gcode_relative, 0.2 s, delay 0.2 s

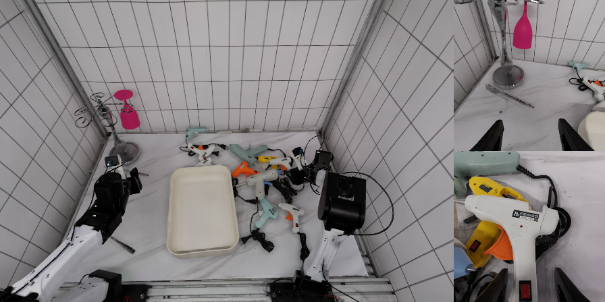R 468 -360 31, 64 31 -70, 40 -92 -4, 50. L 348 290 211, 93 17 -33, 19 -98 3, 60. Camera -134 -61 891, 65 0 -76, -1 -100 -1

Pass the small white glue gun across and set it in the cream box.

T1 G91 G1 X-0.8 Y0.2 Z-0.8 A0.0 B0.0 C0.0 S51.5
T2 G91 G1 X0.0 Y0.0 Z0.0 A0.0 B0.0 C0.0 S60.4
